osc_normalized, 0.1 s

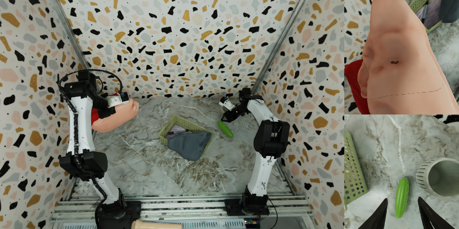R 481 -293 105, 29 33 -90, 63 -77 -7, 60. L 371 324 309, 41 -25 -88, -88 -36 -31, 4. Camera -125 62 875, 64 -2 -77, -2 -100 0

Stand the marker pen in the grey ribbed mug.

[-0.012, 0.081, 0.018, -0.013, -0.012, 0.076, 0.23, 0.000, 0.000, 0.000, 0.000, 0.000, 0.000, 1.00]
